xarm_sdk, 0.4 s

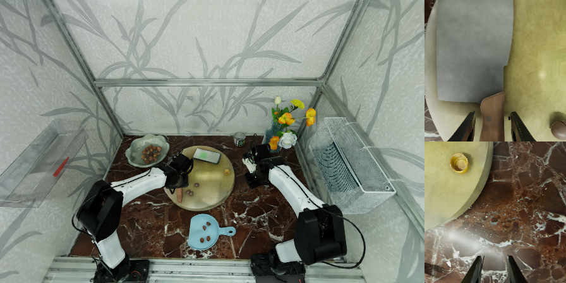R 305 -242 135, 30 12 -95, 35 -94 -1, 31. L 351 102 78, 41 4 -91, 9 -100 0, 40. Camera -112 -62 888, 67 -1 -75, -3 -100 -2
right.set_servo_cartesian([304.6, -242.3, 134.9, -179.6, -18.6, 20.1])
right.set_gripper_position(269)
left.set_servo_cartesian([351.0, 101.6, 77.9, -180.0, -24.5, 5.0])
left.set_gripper_position(349)

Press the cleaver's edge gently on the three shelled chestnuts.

right.set_servo_cartesian([304.7, -242.3, 134.7, -179.6, -18.6, 20.0])
right.set_gripper_position(267)
left.set_servo_cartesian([349.2, 105.3, 72.7, -178.9, -23.5, 4.6])
left.set_gripper_position(0)
